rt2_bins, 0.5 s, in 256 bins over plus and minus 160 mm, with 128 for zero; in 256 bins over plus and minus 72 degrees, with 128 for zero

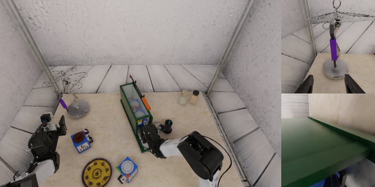R 415 -36 51, 82 30 -48, -45 -16 -88, 0. L 385 408 206, 99 15 -3, 15 -99 -4, 51. Camera -75 5 863, 69 -4 -72, -4 -100 2

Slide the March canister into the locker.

0 128 128 128 128 128 128 255 128 130 122 126 130 130 119
